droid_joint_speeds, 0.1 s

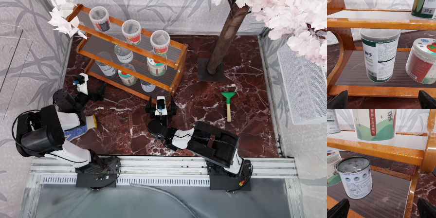R joints 67 119 45 57 64 15, 304 14 96, 99 2 -12, 2 -100 0, 93. L joints 22 103 25 60 43 11, 391 334 91, 89 -38 -23, -39 -92 3, 92. Camera 20 -3 855, 29 1 -96, 1 -100 0

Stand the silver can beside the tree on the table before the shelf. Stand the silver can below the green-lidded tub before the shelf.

[0.15, 0.26, 0.33, 0.28, 0.14, -0.24, 0.00, -0.10, 0.14, 0.10, 0.09, -0.10, -0.03, 0.00]
